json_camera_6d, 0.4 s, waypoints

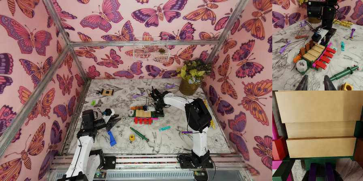R 161 188 944, -7 62 78, 6 -78 63, 28. L -117 176 762, 84 -21 51, 50 66 -55, 28. Camera 885, -2 -63 -78
{"right": {"position": [0.161, 0.188, 0.944], "rotation": [-0.996, -0.089, -0.020, 0.057, -0.776, 0.628], "gripper": 0.028}, "left": {"position": [-0.117, 0.176, 0.762], "rotation": [0.220, -0.717, -0.661, 0.502, 0.664, -0.553], "gripper": 0.028}}

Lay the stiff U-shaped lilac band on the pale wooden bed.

{"right": {"position": [0.195, 0.188, 0.933], "rotation": [-0.999, -0.031, 0.038, 0.048, -0.776, 0.629], "gripper": 0.024}, "left": {"position": [-0.116, 0.176, 0.762], "rotation": [0.220, -0.717, -0.662, 0.502, 0.664, -0.554], "gripper": 0.027}}
